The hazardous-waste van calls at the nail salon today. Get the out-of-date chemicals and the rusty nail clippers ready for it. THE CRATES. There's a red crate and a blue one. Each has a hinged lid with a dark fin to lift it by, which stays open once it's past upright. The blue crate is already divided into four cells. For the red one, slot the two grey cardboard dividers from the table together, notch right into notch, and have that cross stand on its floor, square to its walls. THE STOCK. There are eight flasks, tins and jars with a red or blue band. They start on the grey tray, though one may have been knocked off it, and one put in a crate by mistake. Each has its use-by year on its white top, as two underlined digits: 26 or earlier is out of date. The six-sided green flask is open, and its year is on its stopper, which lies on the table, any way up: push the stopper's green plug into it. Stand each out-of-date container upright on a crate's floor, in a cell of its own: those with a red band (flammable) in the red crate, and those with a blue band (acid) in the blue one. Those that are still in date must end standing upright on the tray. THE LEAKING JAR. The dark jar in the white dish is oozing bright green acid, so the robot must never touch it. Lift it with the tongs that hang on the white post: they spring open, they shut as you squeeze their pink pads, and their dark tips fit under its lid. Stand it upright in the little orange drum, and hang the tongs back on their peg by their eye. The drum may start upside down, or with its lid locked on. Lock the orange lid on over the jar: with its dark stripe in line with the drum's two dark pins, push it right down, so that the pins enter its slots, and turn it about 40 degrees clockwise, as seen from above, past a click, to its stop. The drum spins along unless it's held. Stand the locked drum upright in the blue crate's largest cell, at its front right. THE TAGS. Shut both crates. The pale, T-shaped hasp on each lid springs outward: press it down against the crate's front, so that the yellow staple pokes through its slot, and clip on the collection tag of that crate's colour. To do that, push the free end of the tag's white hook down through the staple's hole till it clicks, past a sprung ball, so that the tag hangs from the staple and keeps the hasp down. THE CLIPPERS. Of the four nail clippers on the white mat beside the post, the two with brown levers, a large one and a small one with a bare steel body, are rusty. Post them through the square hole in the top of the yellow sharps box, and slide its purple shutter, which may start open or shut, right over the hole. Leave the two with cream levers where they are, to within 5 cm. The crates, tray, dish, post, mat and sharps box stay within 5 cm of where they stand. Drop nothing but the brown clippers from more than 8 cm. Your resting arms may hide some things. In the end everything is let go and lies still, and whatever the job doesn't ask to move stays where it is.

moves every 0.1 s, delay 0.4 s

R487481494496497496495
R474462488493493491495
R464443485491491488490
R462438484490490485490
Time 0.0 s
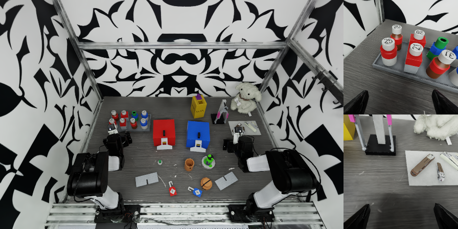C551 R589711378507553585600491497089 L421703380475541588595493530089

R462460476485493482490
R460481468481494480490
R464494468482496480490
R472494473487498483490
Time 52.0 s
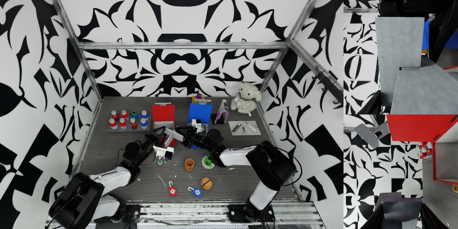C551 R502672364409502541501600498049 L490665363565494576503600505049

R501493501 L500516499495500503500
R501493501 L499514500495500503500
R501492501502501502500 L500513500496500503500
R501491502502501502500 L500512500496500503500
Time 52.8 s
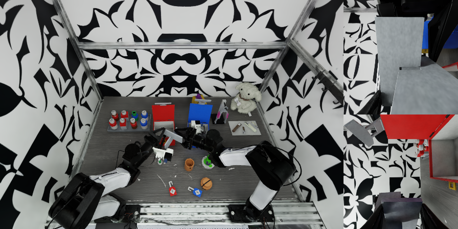C551 R501674363408504540503600496049 L490667362565495576503600504049

R501489501503500503500 L500508500497500502500
R501489501503500503500 L500508500497500502500
R501490501503500503500 L500508500498500502500
R501490501503500503500 L500508500498500502500
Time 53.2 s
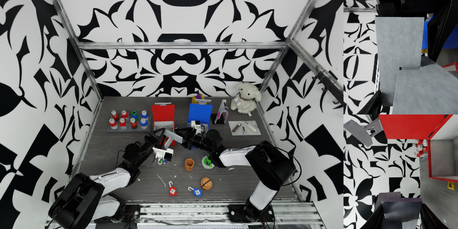C551 R501675363409505540503600496049 L490667362565496576503600503049

R501490501503500503500 L500509500497500502500
R501490501503500503500 L500509500497500502500
R501490501503500502500 L500509500497500502500
R501490501503500502500 L501509500497500502500
R501490501503500502500 L500505499497500502500
R500490501503500502500 L499501499497500502500
R501491501503500502500 L498497499498500502500
R501491502502501502500 L499493499
R501493502 L500491498
R501494502 L500489498
R499503500 L500477499503500498500
R499509501498501498500 L500470500505500497500
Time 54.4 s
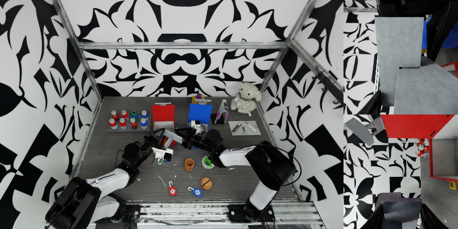C551 R501674363408503540502600497049 L489667361565498576502600501049

R500509502498501497500 L500471502506500497500
R500510502499501497500 L500472502506499497500
R500510502499501496500 L501474502507500496500
R500510502499501496500 L501477502507500496500
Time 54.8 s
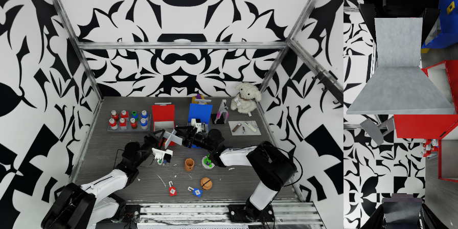C551 R501670363408498539498600500049 L489669360566505575498600495049

R500510502499501496500 L500479503508499495500
R500510502499501496500 L501482502508500495500
R500509501499501497500 L501484502508500495500
R500508501 L500485502508499495500
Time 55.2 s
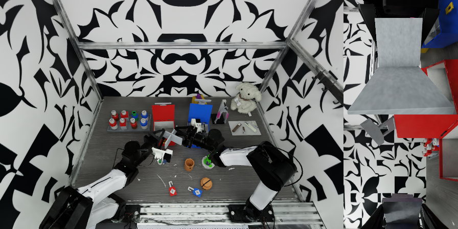C551 R501669363408498539497600499049 L489669360566507575497600494049

R500506500 L500486501508500495500
R500504500 L500487501507500496500
R500503500 L500489502507499496500
L501490501507500496500
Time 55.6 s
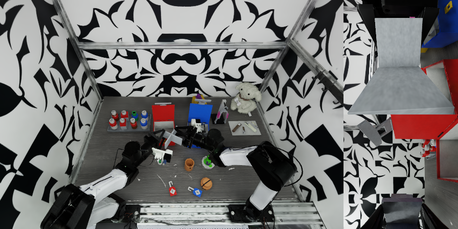C551 R501671364408500540499600498049 L489670360565507575497600494049

L501492501506500496500
L500494501506500496500
L500493501505500497500
R500498499 L500492500505500497500
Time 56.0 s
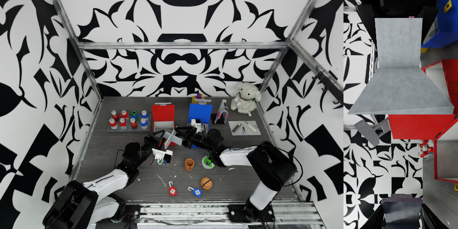C551 R501672364408502540501600499049 L489671361565505576497600496049

R500496498 L500490500505500498500
R500495498 L500489500505500498500
R500495499 L500489500504500498500
R500496499 L500489500504500498500
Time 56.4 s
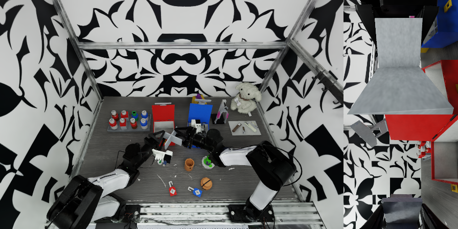C551 R501673364409503541503600499049 L489672361565503576499600496049

R500496499 L500490500504500498500
R500497499 L500491500504500498500
L500493500503500499500
L500496500
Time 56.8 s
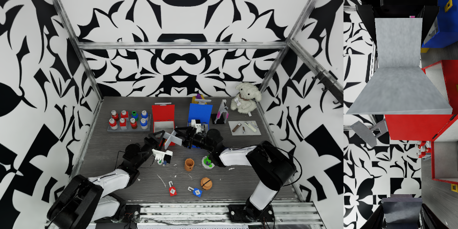C551 R501673364409503541502600498049 L489672361565503576499600497049

R500503499 L500497500
R500503499 L500498500
R500503499
R500503499
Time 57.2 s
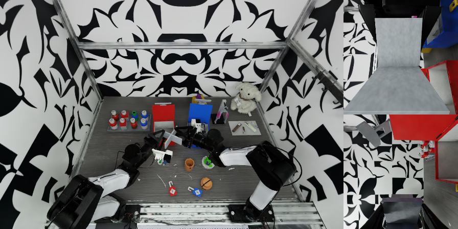C551 R501671364409500541500600499049 L489671361565500576501600499049

R500503499
R500502499
R500502499
R500502499
R500502499 L500499500500500500516
L500499500500500500516
R500502499 L500497501500500499510
R499503499 L500493501
R499503499 L501493501
R499503499 L501493501
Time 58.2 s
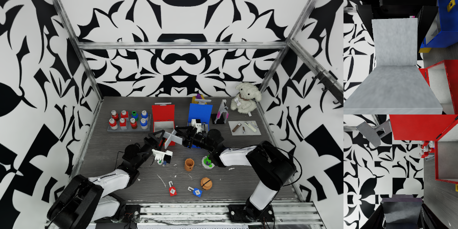C551 R501671364409500541499600499049 L489672361565501576499600499059

R499503499 L491492490
R499503499 L481491478500499497500
R499503499 L474491467
R499504499 L480490475
R497514489502499495500 L487476481495495494494
R496520479507499493500 L491468483488491492494
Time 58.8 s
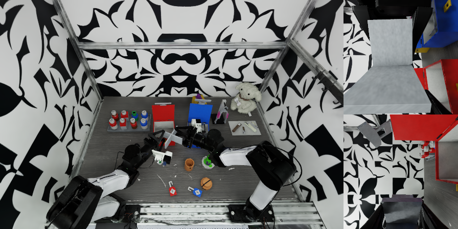C551 R501671364409499541499600499049 L488672359565503576498600498064

R487524468511500491500 L488459481483487490489
R478523462513499490500 L485450482482483488489
R481514472511499492500 L484470491484484491489
R491510487508501494500 L484484494481483492489
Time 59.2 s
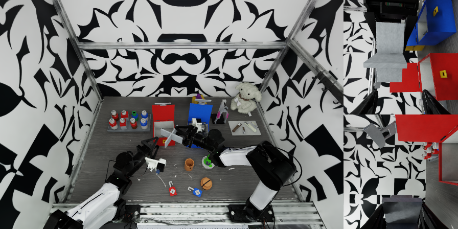C551 R502670364409498542498600502049 L482673350564507576499600492060

R499511497504502495500 L483485495481481491489
R501513499502502496500 L489475494483480488489
R500514497500500496500 L491469497485479485489
R500515496499499496500 L491479502484477484489
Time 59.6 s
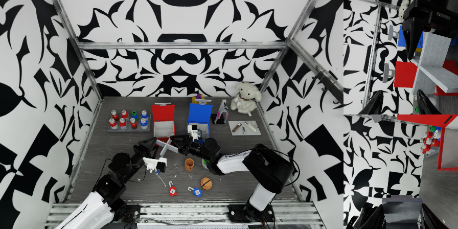C551 R496673354408498539503599512049 L481661343559514579508597477044

R499514497499499496500 L491485505483476484491
R499512498499499496500 L494484505484476483495
R499510499498499497500 L497480505485476481500
R499509499498499498500 L498478504486477480500
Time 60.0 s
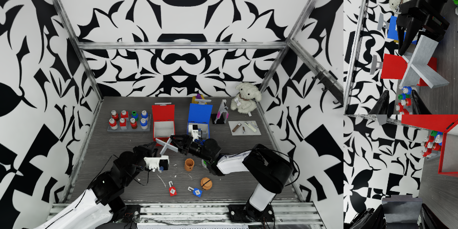C551 R496673354409497542504599516049 L481661339550531581515589457027

R499509499498499498500 L498477504486477479500
R499507499 L500478503486478479500
R499503499 L503479503486479479500
L505482502486480480500
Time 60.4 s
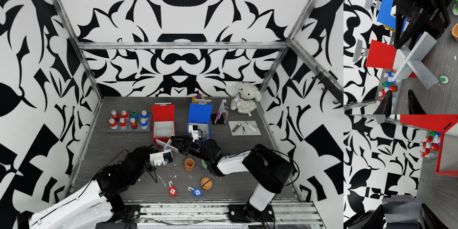C551 R497674354409498542506598517049 L480665338536548580529576441020

L506483502485480480500
L508484501485481480500
L510485501484481480500
L510486500484482481500
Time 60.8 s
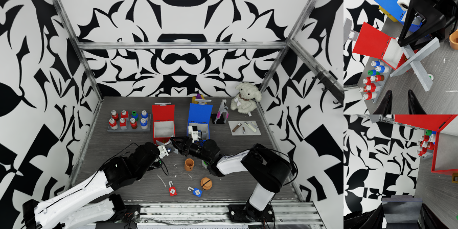C551 R497676354409500542507599515049 L481666338526561575547559435020

L510486502484481481500
L511487502484482481500
L512488502484482481500
L512488501484483482500
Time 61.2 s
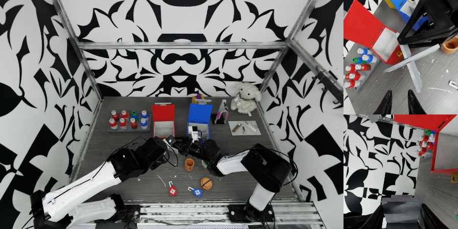C551 R497676354409501542508599515049 L482667337520573565564541434020

L513488501484483482500
L512486502491488485500
L511485504497492488500
L509484505502496491500
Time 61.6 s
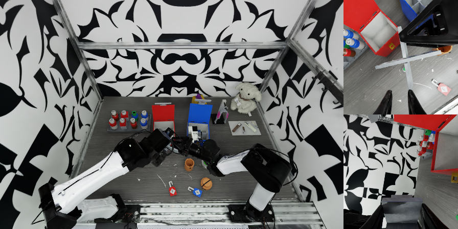C551 R497676354409501542508599515049 L484669336517584551578520441020

L509482508505497492500
L509481510506498493500
L509480511507498493500
L508483510506499494500
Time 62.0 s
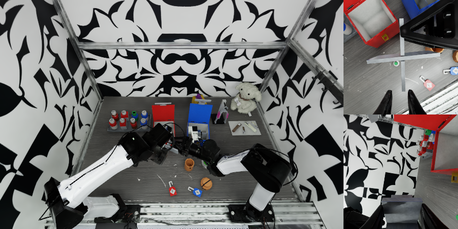C551 R497676354409501542508599515049 L485670334518590540586506449020

L506489508505499495500
L503493506504499497500
L501495504503499498500
L499497502
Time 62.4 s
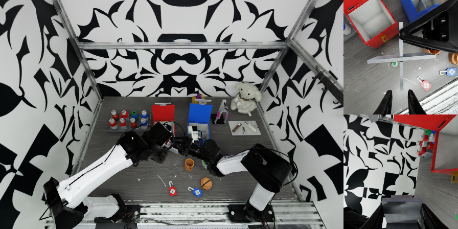C551 R497676354409501542508599515049 L486668334520589541587503450020

L498498501
L498498501
L498500500
L498501500
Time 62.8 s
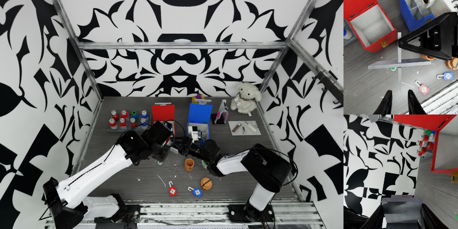C551 R497676354409501542508599515049 L488666336523587543587501450020

hold
hold
hold
hold
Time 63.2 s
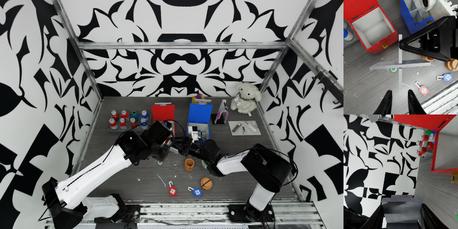C551 R497676354409501542508599515049 L487665336524586545587502451020

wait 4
L502510503
L504517506500500502500
L506520508
L508518509
L508514509
L507513509
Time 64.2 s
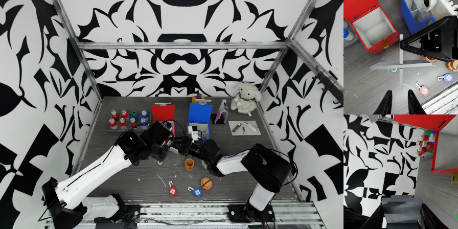C551 R497676354409501542508599515049 L487666336523586545587502451020

L506511508
L506512508
L506512507
L506513507
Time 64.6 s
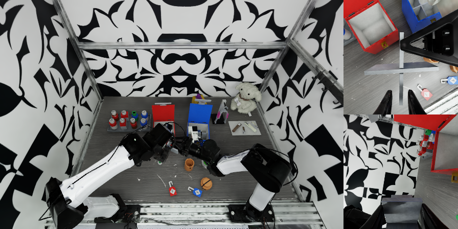C551 R497676354409501542508599515049 L488671338522587545588503452020

L506511506
L505509504
L504506502
L503506501
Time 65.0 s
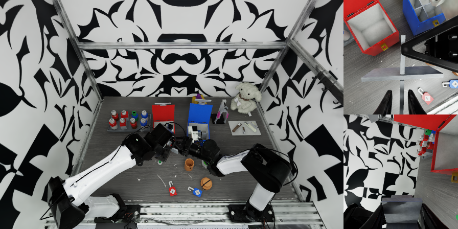C551 R497676354409501542508599515049 L489674339522586546588502453020

L503506501
L503506501
L503505501
L502503500
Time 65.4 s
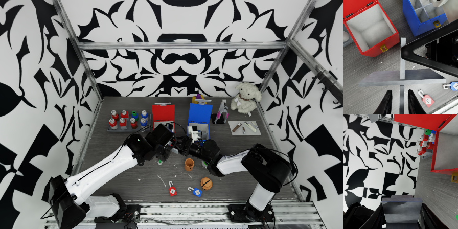C551 R497676354409501542508599515049 L489675340522586546588503453020

hold
hold
hold
L501500499499500500495
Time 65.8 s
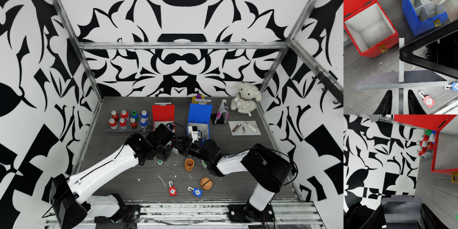C551 R496676354409501542508599515049 L490676341522586546588503452020

L500501499499500500495
L500500499500500500495
L500499499500499500495
L500499499500499500495
L500500500500499500495
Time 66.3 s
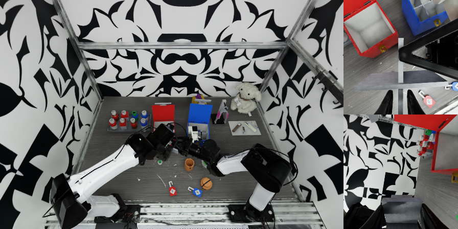C551 R496676354409501542508599515049 L490676341522586545587504451017

L499499500500499500495
L499499500500499500495
L499500500500499500495
hold
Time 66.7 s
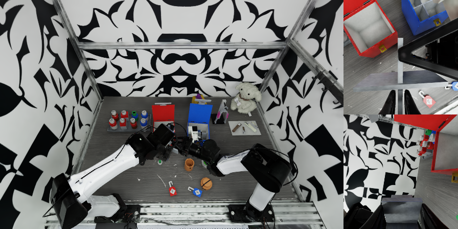C551 R496676354409501542508599515049 L490676341522587545587503451009

hold
L499499500500499500508
hold
hold
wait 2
